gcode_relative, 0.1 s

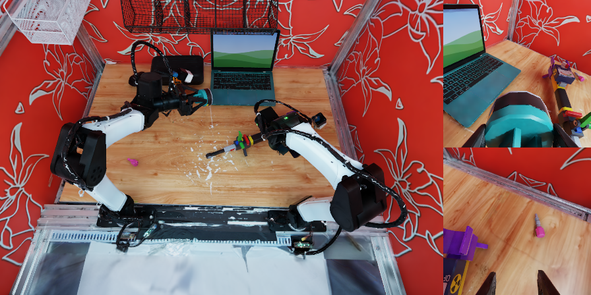R 245 -316 163, 37 -68 -63, -89 -46 -2, 38. L 393 53 200, 42 -87 -27, -86 -47 20, 62. Camera -154 -33 869, 46 0 -89, 2 -100 1

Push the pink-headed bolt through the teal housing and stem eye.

T1 G91 G1 X-4.9 Y-9.3 Z-10.2 A-1.6 B-0.5 C0.3 S36.7
T2 G91 G1 X0.0 Y0.0 Z0.0 A0.0 B0.0 C0.0 S50.4
